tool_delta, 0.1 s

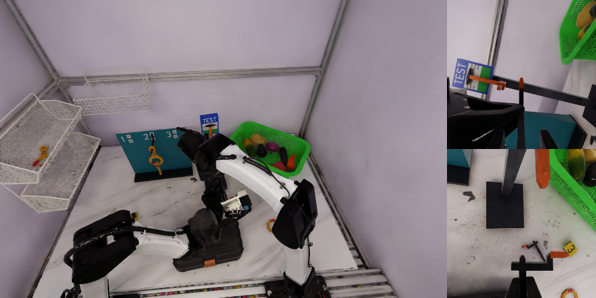R -31 591 469, 9 85 52, 95 -23 21, 5. L -22 603 424, 12 -6 99, 23 97 3, 27. Camera 822, -1 72 70, 100 1 0

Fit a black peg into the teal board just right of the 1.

R500500500500500500495 L500500500500500500497
